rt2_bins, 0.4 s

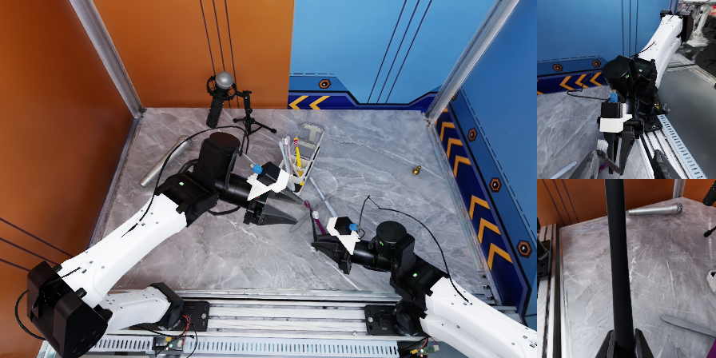R 162 -75 141, 33 88 -33, 92 -38 -9, 14. L 164 0 317, -25 -95 -21, -97 25 1, 42. Camera -98 44 849, 53 1 -85, 2 -100 0

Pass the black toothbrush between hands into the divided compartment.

0 121 135 127 142 118 140 255 128 128 128 128 128 128 137
